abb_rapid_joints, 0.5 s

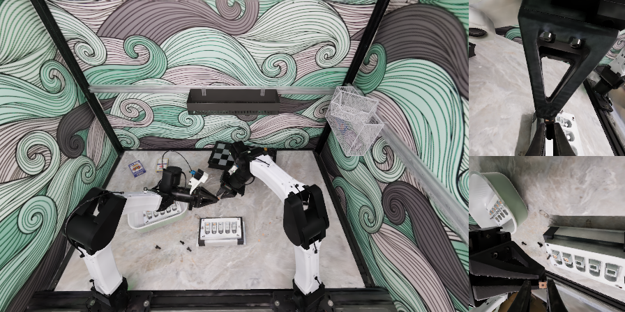R joints 28 113 100 -64 -35 45, 328 -19 169, -10 59 -80, -25 -79 -56, 16. L joints -21 107 54 20 69 6, 317 6 151, -7 -98 -19, -91 -2 41, 8. Camera -123 -65 854, 69 -1 -72, 0 -100 1
T_ROB_R: MoveAbsJ [27.9,113.2,99.7,-63.8,-35.2,44.6], vmax, fine, tool0;
T_ROB_R: g_MoveTo 16.3;
T_ROB_L: MoveAbsJ [-21.3,106.9,54.0,20.2,68.7,6.2], vmax, fine, tool0;
T_ROB_L: g_MoveTo 8.0;

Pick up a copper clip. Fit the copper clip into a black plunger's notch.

T_ROB_R: MoveAbsJ [27.9,113.2,99.3,-63.9,-34.9,44.6], vmax, fine, tool0;
T_ROB_R: g_MoveTo 16.7;
T_ROB_L: MoveAbsJ [-21.3,106.9,54.0,20.6,68.7,6.2], vmax, fine, tool0;
T_ROB_L: g_MoveTo 0.0;
